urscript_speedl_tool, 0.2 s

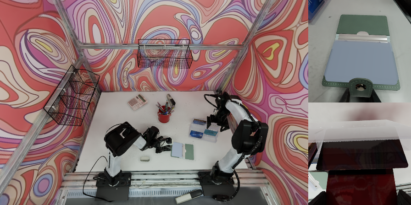R 405 757 397, -5 98 -21, 96 -1 -27, 84. L 110 875 309, 86 51 -9, -9 -2 -100, 21. Camera 888, 0 77 63, 100 -1 0

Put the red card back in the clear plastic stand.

speedl(in_tool([0.022, -0.005, 0.027, 0.00, -0.12, -0.04]), a=5) # right
rq_move(32) # right
speedl(in_tool([0.000, 0.000, 0.000, 0.00, 0.00, 0.00]), a=5) # left
rq_move(216) # left
